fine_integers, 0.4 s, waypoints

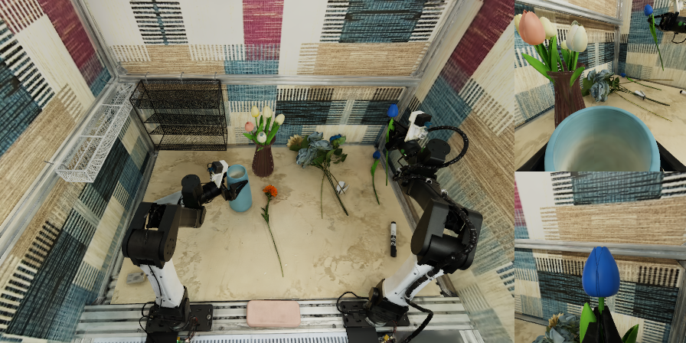R 517 -406 347, 95 25 17, 26 -97 -1, 4. L 423 125 189, 57 -82 0, -82 -57 1, 77. Camera -115 65 884, 62 -1 -78, -2 -100 0
51672,-40551,34653,-18797,-2307,-22382,370,42262,12549,18866,16383,-8451,16303,7701

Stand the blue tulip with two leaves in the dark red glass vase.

51059,-29669,47307,-16954,-678,-24636,0,42264,12555,18864,16388,-8454,16313,3500
